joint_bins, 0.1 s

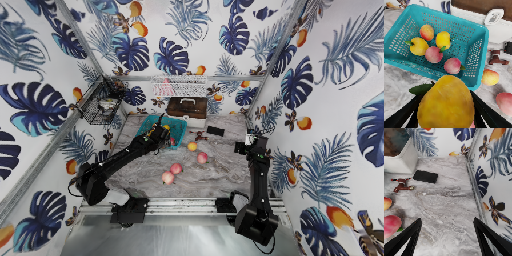R joints -21 57 48 -33 -13 -11, 299 -379 206, 75 -5 -66, -7 -100 -1, 93. L joints -37 85 69 -41 -23 -36, 340 134 185, 63 1 -78, 9 -99 6, 78. Camera -126 -63 895, 63 1 -78, 0 -100 0

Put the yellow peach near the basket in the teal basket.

128 128 128 128 128 128 255 134 138 136 133 141 153 102
